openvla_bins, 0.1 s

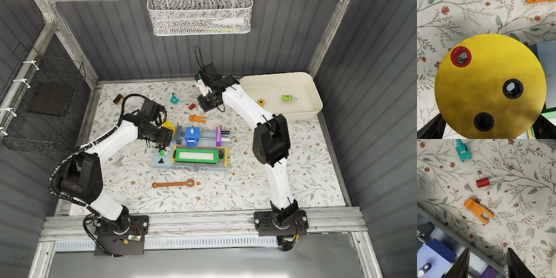R -7 -149 1016, -24 9 97, 84 -48 25, 43. L -207 -10 1013, 12 16 98, 96 21 -15, 89. Camera 959, -3 -50 -86

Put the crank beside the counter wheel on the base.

128 128 128 128 128 128 118 128 129 129 131 127 128 136
